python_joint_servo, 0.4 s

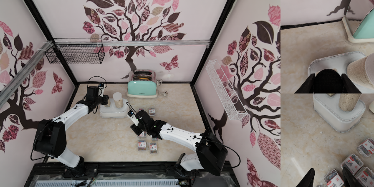R joints 50 79 46 -14 0 0, 241 -17 138, 45 53 -72, 77 -64 0, 50. L joints -12 94 62 -9 0 0, 449 205 168, 75 -15 -64, -21 -98 -1, 43. Camera -129 -60 899, 64 0 -77, -1 -100 -1
right.servo_j([0.870, 1.370, 0.808, -0.240, 0.004, -0.005])
right.gripper.move(0.050)
left.servo_j([-0.208, 1.633, 1.089, -0.164, -0.005, -0.008])
left.gripper.move(0.043)

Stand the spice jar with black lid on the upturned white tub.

left.servo_j([-0.208, 1.632, 1.085, -0.168, -0.002, -0.009])
left.gripper.move(0.070)
